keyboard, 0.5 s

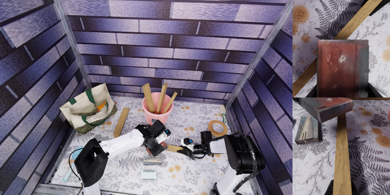R 211 858 385, -89 43 18, 20 0 98, 18. L 63 789 364, 30 94 15, 52 -3 -85, 62. Camera 885, 0 71 70, 100 -1 0

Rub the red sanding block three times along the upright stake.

R> x18 L> a14 f13 w26 i1 q5 x19
